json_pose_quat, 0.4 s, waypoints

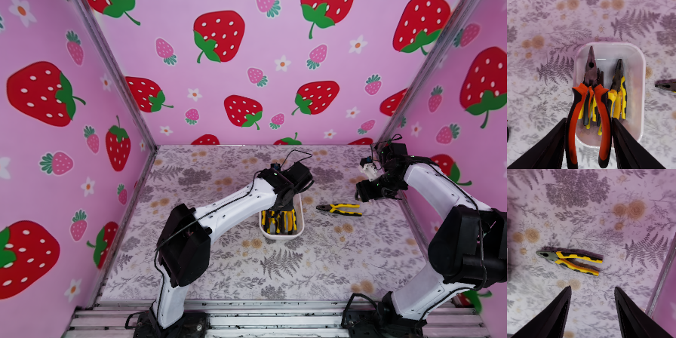R 377 -347 121, 26 5 -97, 16 -99 -1, 64. L 340 -3 146, 43 3 -90, -1 -100 -4, 58. Camera -49 63 797, 64 0 -77, -1 -100 -1
{"right": {"position": [0.377, -0.347, 0.121], "rotation": [0.014, -0.988, -0.080, -0.131], "gripper": 0.064}, "left": {"position": [0.340, -0.003, 0.146], "rotation": [0.020, -0.976, 0.009, -0.218], "gripper": 0.058}}

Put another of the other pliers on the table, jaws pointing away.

{"left": {"position": [0.344, -0.008, 0.150], "rotation": [0.003, -0.974, 0.005, -0.225], "gripper": 0.018}}
